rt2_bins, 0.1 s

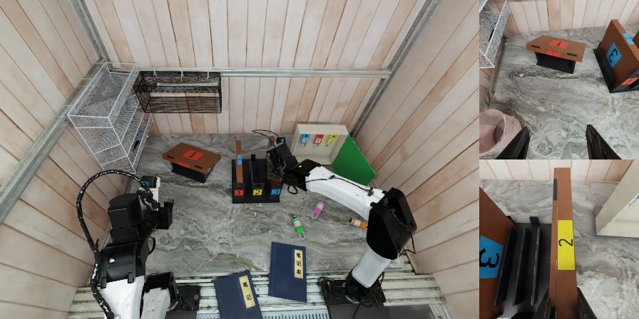R 417 -87 171, 70 -1 -71, 1 -100 2, 22. L 222 306 264, 82 -8 -56, -10 -100 -1, 56. Camera -106 90 878, 62 -3 -78, -4 -100 1

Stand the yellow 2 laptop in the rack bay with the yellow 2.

0 128 128 129 128 128 127 255 128 128 128 128 128 128 101
